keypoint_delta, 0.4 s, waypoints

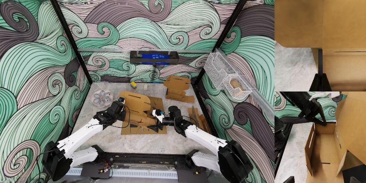R 83 720 356, -89 39 24, 26 1 97, 93. L -115 714 418, 19 74 64, 96 0 -30, 6. Camera 882, -1 76 65, 100 1 0

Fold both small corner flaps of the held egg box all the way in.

R476516509497497511507498509 L500500500496499502504499499
